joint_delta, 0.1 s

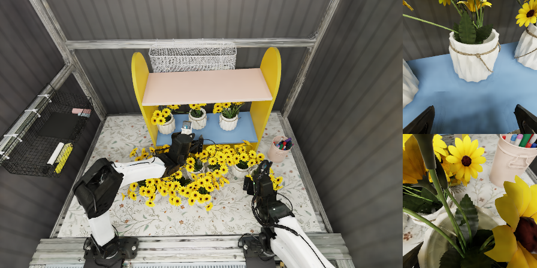R joints 13 36 12 -14 22 16, 246 -302 99, 80 -17 -58, -21 -98 0, 89. L joints -44 108 65 20 -29 -11, 433 -6 183, 92 -23 -33, -24 -97 0, 91. Camera -123 -58 879, 63 0 -78, -1 -100 -2

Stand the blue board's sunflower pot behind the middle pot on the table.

R497505500498497501483 L500500500500500500501
